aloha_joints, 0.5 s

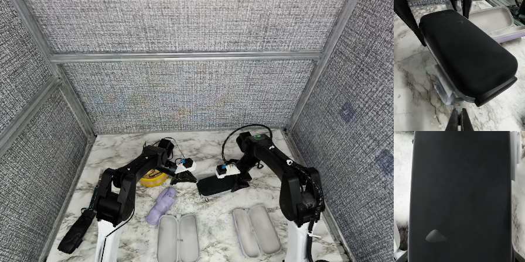R joints 11 119 98 -73 -30 -95, 361 -147 96, -15 48 -87, 96 27 -2, 81. L joints -20 133 103 -54 63 82, 377 5 95, -26 -86 -44, -96 29 0, 4. Camera -64 19 864, 69 -4 -72, -5 -100 1
[-0.351, 2.316, 1.800, -0.937, 1.104, 1.432, 0.04, 0.187, 2.083, 1.718, -1.269, -0.521, -1.661, 0.88]

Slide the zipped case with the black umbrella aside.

[-0.352, 2.309, 1.795, -0.938, 1.101, 1.429, 0.24, 0.185, 2.078, 1.714, -1.257, -0.523, -1.656, 0.44]
